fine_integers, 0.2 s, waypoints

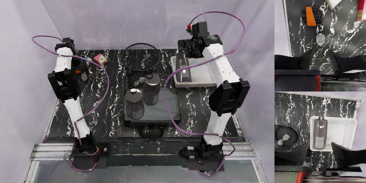R 494 -233 212, 62 3 -78, 10 -99 4, 91. L 466 445 74, 22 9 -97, 38 -92 0, 66. Camera -124 31 855, 50 3 -86, 3 -100 -2
49430,-23265,21181,29545,1628,10293,9088,46633,44492,7403,-30121,-5972,-3665,6600

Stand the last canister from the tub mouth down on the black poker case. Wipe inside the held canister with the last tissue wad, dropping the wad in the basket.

52141,-23420,18436,30108,566,10704,9120,46633,44492,7405,-30123,-5975,-3656,6595
